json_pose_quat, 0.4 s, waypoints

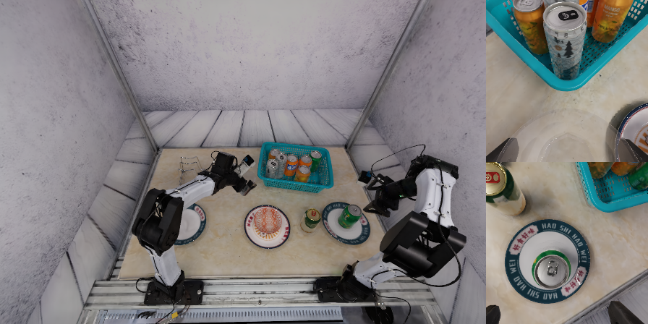R 257 -410 219, 28 33 -90, 86 -50 9, 88. L 409 34 147, 44 -64 -63, -82 -57 1, 82. Camera -139 55 875, 67 0 -75, -1 -100 -1
{"right": {"position": [0.257, -0.410, 0.219], "rotation": [0.071, -0.838, -0.497, -0.211], "gripper": 0.088}, "left": {"position": [0.409, 0.034, 0.147], "rotation": [0.203, 0.800, -0.417, 0.380], "gripper": 0.082}}

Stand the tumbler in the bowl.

{"left": {"position": [0.268, -0.038, 0.160], "rotation": [0.321, 0.651, -0.605, 0.327], "gripper": 0.068}}
